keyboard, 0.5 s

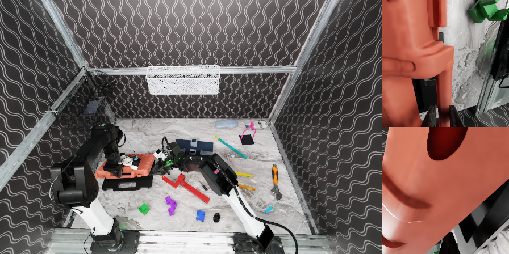R -236 815 389, -91 26 -32, 25 97 7, 0. L -364 730 344, 1 94 -33, 3 -33 -94, 17. Camera 870, -2 75 66, 100 3 0

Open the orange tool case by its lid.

R> a1 w1 L> f1 w2 x5
